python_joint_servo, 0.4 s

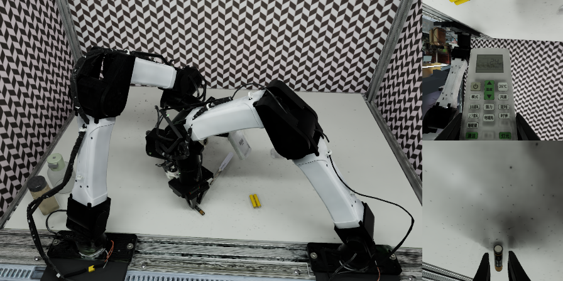R joints 68 129 99 -66 -2 24, 138 74 21, -9 -9 -99, 71 -71 0, 17. L joints -25 114 83 -49 75 -105, 278 -9 169, -39 -88 -26, 92 -38 -10, 53. Camera -393 4 707, 75 4 -66, 5 -100 0
right.servo_j([1.186, 2.247, 1.724, -1.152, -0.041, 0.414])
right.gripper.move(0.017)
left.servo_j([-0.445, 1.993, 1.441, -0.854, 1.302, -1.835])
left.gripper.move(0.053)

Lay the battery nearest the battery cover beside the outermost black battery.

right.servo_j([1.186, 2.132, 1.697, -1.189, -0.076, 0.464])
right.gripper.move(0.016)
left.gripper.move(0.012)
